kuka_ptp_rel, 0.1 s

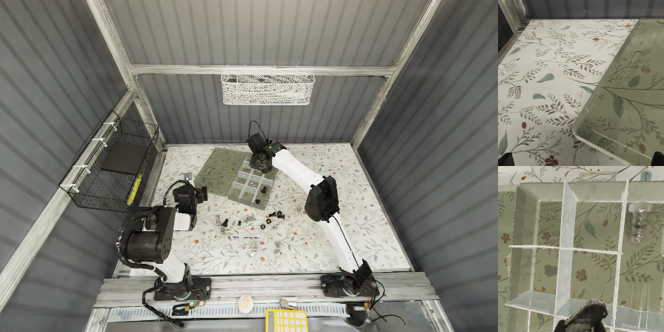R joints 36 142 138 -59 14 51, 494 7 119, 49 7 -87, -26 -94 -22, 18. L joints -2 93 25 43 -13 0, 399 327 81, 89 19 -42, 16 -98 -9, 94. Camera -129 71 877, 63 -1 -77, -2 -100 0

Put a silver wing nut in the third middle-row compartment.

R: PTP_REL {A1 0.12, A2 0.67, A3 0.30, A4 0.49, A5 0.16, A6 0.08}
R: GRIP(0.0)
